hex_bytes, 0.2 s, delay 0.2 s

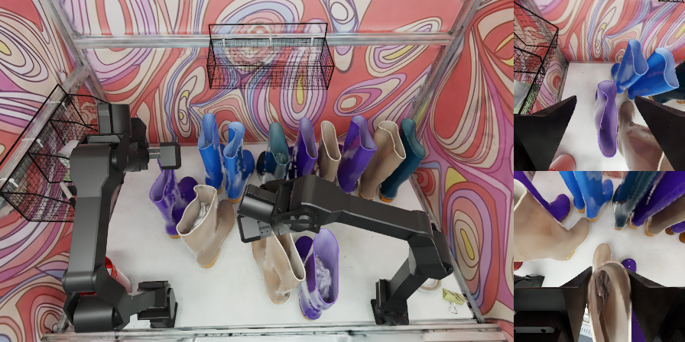R 36 613 354, -16 88 45, 96 4 26, 37. L -274 526 492, -2 71 71, 100 0 4, 86. Camera 874, -1 77 64, 100 1 0

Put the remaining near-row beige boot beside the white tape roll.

83C8017F17FB7EF7E0FFF800800800800800800014
